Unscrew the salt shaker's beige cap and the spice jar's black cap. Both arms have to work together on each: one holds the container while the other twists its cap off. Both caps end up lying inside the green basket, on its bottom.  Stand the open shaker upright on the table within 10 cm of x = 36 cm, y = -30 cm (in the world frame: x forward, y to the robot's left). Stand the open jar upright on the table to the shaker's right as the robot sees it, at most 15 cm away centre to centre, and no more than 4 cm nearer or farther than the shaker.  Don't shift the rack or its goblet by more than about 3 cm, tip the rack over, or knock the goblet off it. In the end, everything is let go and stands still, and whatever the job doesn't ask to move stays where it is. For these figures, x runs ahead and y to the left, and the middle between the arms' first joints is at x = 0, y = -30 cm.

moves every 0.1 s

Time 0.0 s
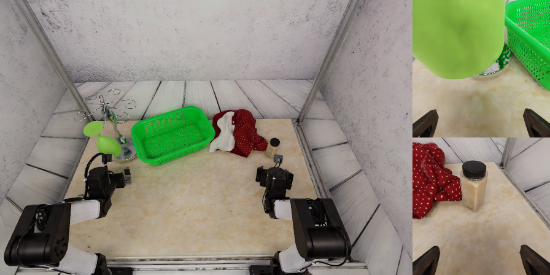C550 R573700382524548584597491478096 L402705385486549586599504514095

L507486496498500499500
L515471492497500499500
L512457483497500498500
L505448478498499498500
L490462469496499498500
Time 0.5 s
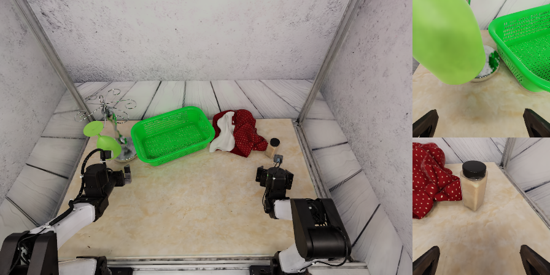C550 R573700382524548584597491478096 L406692380488550586599503512095

L483479462493499498500
L484493468492500499500
L487497468493503499495
L487498466494505499495
L488497471496505499500
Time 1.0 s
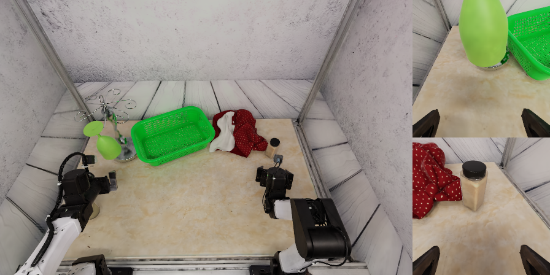C550 R573700382524548584597491478096 L396686367485554583599501516091

L489497468498506499500
L491500466497508499500
L493502470497508499500
L494499469498508499494
L496500467498510499494
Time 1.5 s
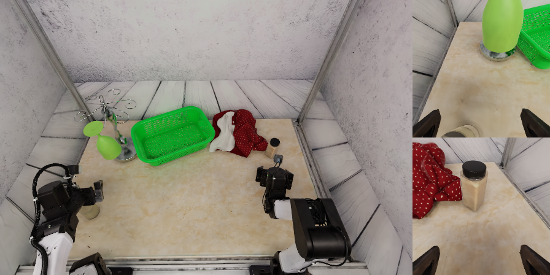C550 R573700382524548584597491478096 L389684355487555582599501515088

L497500470499509499500
L498499468500510499500
L501501467500511499500
L502500471501510499500
L505500472502512499500
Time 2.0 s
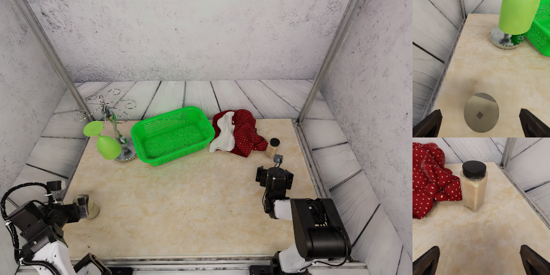C550 R573700382524548584597491478096 L381686341487557581599499516086

L508501475503514499500
L505499475504512500500
L509495485505512501500
L512495492505513501500
L511496495506512502500
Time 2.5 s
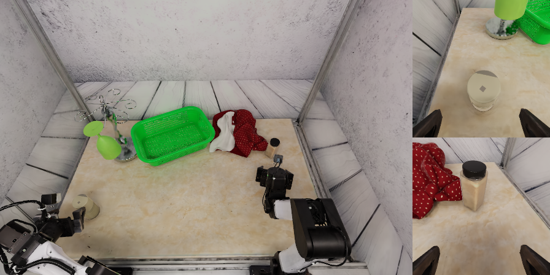C550 R573700382524548584597491478096 L381690333494557582599497510086

L507498494505509501500
L506498495505508502500
L507497497505508501500
L507497497505507501500
L506497497505506500500
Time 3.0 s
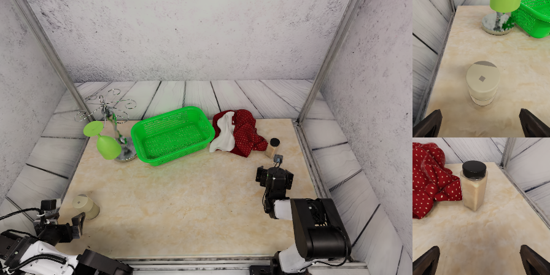C550 R573700382524548584597491478096 L380693330497557582600497505086

L505497497505505501500
L506496498505505500500
L506495500505504500500
L507493502505504499500
L507492503505503500500
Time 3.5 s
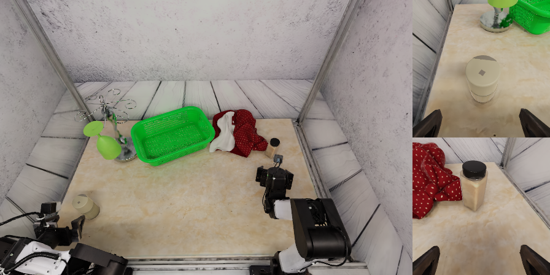C550 R573700382524548584597491478096 L380694328499556583600498502086

L507492503505502499500
L506492503504502499500
L505493502504502499500
L504495501503501499500
L502497501
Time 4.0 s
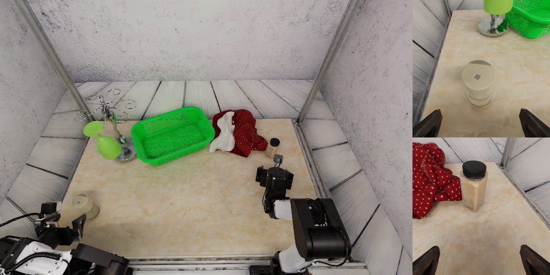C550 R573700382524548584597491478096 L382692329501553585600497500086

hold
hold
hold
hold
L498507513
L497515526
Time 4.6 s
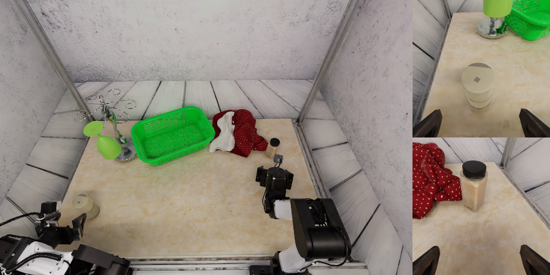C550 R573700382524548584597491478096 L383692331503552586600497498086

L495519532499498500500
L487520530498494501500
L480516530499491503500
L480513526499491504500
L481510522500491504500
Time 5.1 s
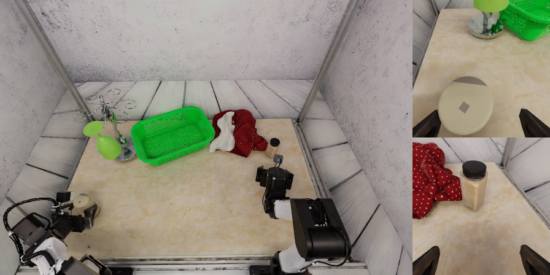C550 R573700382524548584597491478096 L386700342508553584600493495086

L482506516500492504500
L484503512501493505500
L486502508500494505500
L488502504500495504500
L490503502499495504491
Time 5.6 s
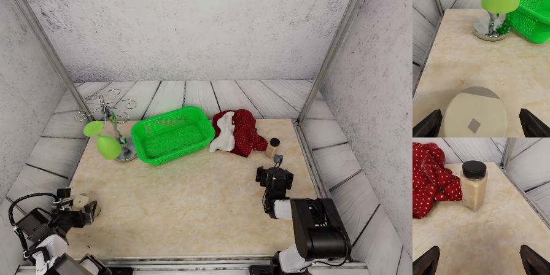C550 R573700382524548584597491478096 L383701345504553585600494498084

L491503501499496503491
L492503501499496503495
L493503501499497503500
L494503500499497503500
L496502500
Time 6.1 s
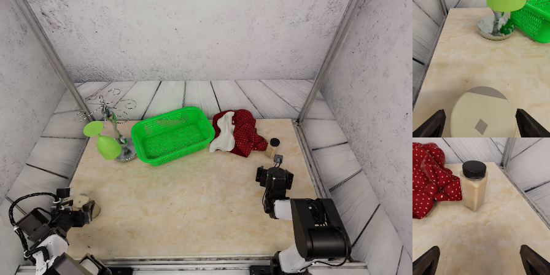C550 R573700382524548584597491478096 L381702346501553585600496501078

L498502500500499501491
L499500500500500501491
L500500500500500500494
hold
hold
hold
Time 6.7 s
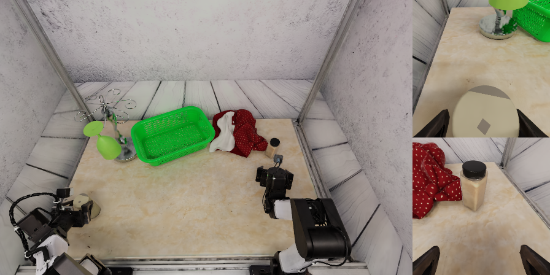C550 R573700382524548584597491478096 L381702346500554584600497502069

L500500500500500500460
L500500500500500500460
L501500500500500500460
L501500500500500500460
L501500500500500500460
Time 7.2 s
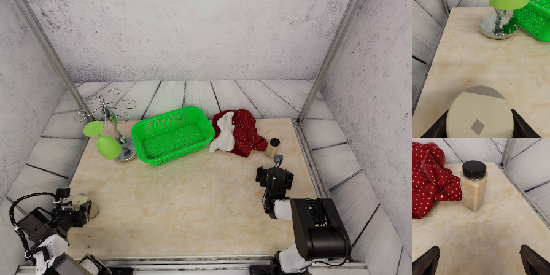C550 R573700382524548584597491478096 L381702346500554584600498502059

R487499497502492500500 L507492501500505500490
R474498493503484500500 L514484501500509500490
R464496490505477500500 L526482501500516499490
R457489492508473500500 L534480503501522500490
R453482495510471501500 L540481504503526500490
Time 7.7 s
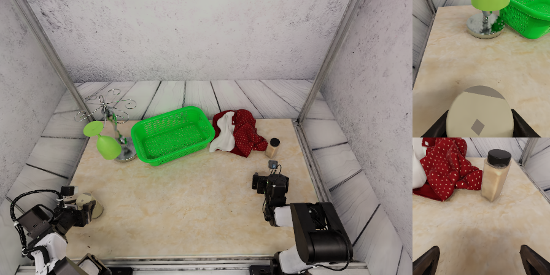C550 R565703377507549587600492496096 L387700346510556582599497490059

R452481495511471501500 L543483503503528500490
R451481494511470501500 L543485503504529499490
R451482492511470502500 L542486502504529499490
R451483491510470502500 L542485502504529499490
R451482490510470503500 L542484502505528499490
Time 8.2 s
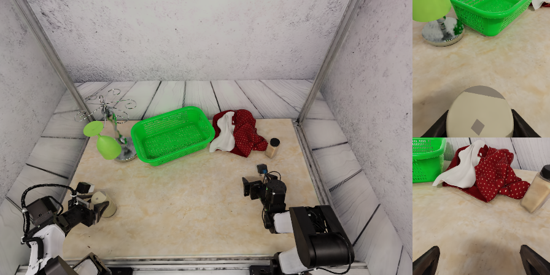C550 R549701373476543587596495529096 L403699346536557574591496459059

R451483489510469503500 L542483502505528498490
R451485488510469503500 L542483502505528498490
R450488486509469503500 L541482501505527497490
R450492485507469503500 L541481501505527497490
R451491484507469504495 L541482500505527496490
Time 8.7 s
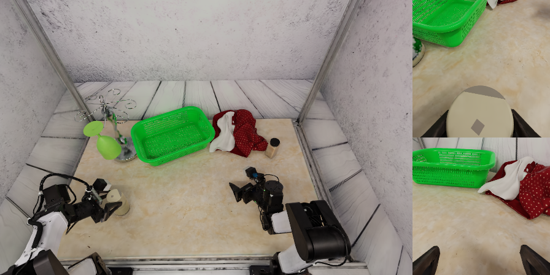C550 R533698368445535576580497560095 L419697347558558558572497431059

R452489485507469504495 L541482500504527496490
R452486487508469505500 L540482500504526495490
R452485488509469506500 L540481500504526495490
R453486486508470506500 L539481499503525494490
R454488484507470506500 L540481499502525494490
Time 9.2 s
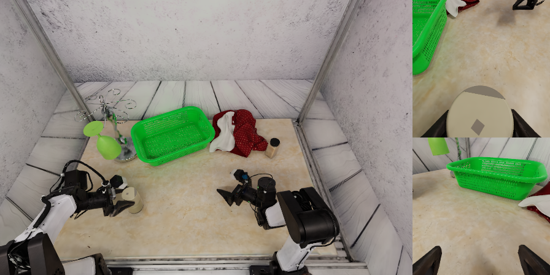C550 R517697362420528553555499583091 L434695347573558536545497411059

R455487484506470506500 L539482498502525494490
R456488484506470506500 L539482498501525494490
R457490483504470506500 L539483497501525493490
R457492481503470506500 L539483496500525493490
R458494481502470506500 L539483496500525493490
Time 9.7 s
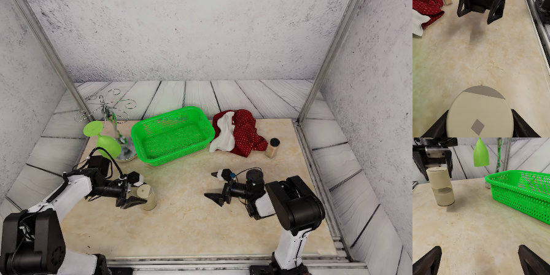C550 R501694358405519523523498597091 L449693348581558511514499401059

R459495480501470506500 L538483495499525493490
R473497484501479504500 L526484494498517493490
R476497485500480504500 L524484493497515493490
R478498486499482504500 L522484491496514493490
R476499488499481504500 L524484494497515493490
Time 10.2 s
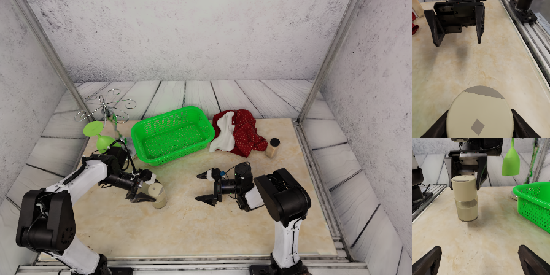C550 R490692354401514497497497600091 L459692348581558492490500401059

R482500489499486502500 L519486493497511493490
R486499490498488502500 L515486492496509493490
R488499491498489502500 L513486493495508494490
R487501492497490501500 L514486495495508494490
R488502493497490501500 L514487494495507494490
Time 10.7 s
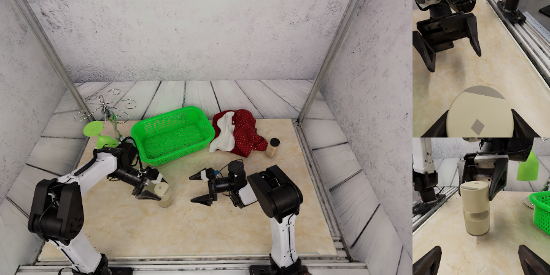C550 R485691351402511484484497599091 L464691347580558482478501403059

R489502493498491501500 L512487493494506494490
R489502494497491501500 L511487493494506494490
R489503494497492501500 L511487494494506495490
R491502494498493500500 L510487494494504495490
R494501496498495500500 L507487493494503495490
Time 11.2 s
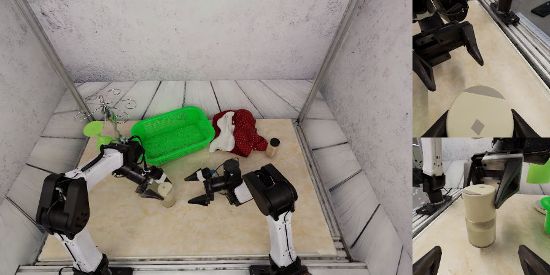C550 R482691350403509476476498597091 L467690347578557476470501404059

R497502497498496500500 L505488494494501495490
R498502498498497500500 L504489494494500495490
R498503498 L504489495494500495490
R498503499 L503489495494500495490
R498503499 L504489495494500495490
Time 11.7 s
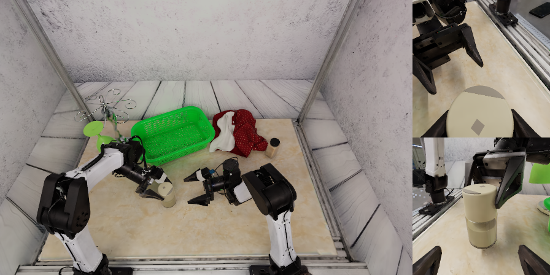C550 R482691349404509474474499597091 L468690346579557475470500405059

R498501499 L503490495495500495490
L502492496496500497490
L501495497497500498490
L501498499
hold
